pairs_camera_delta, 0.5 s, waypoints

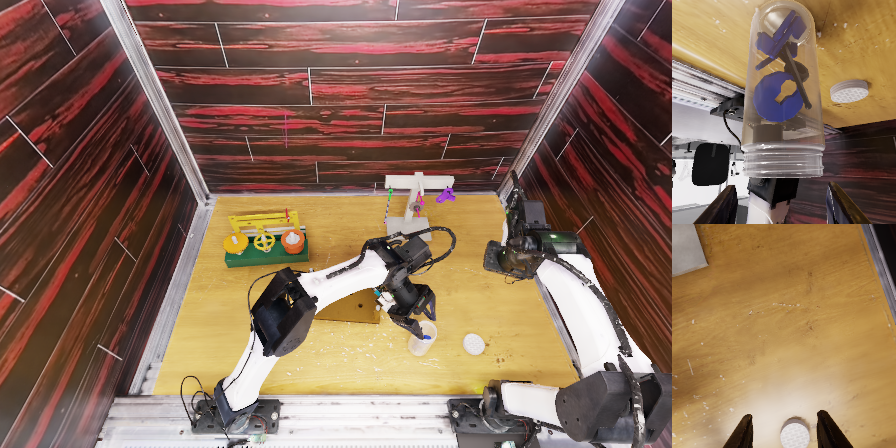R 398 100 781, 14 25 96, 95 25 -20, 40. L 216 245 762, 55 80 25, 64 -60 48, 52. Camera 885, -1 -63 -77

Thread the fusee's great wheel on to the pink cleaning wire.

R: position x=+0 y=-1 z=-1 rotation rx=-0.4 ry=+0.1 rz=-0.2 grip=+1 | L: position x=-26 y=-32 z=-15 rotation rx=-0.1 ry=+0.0 rz=-0.1 grip=+1
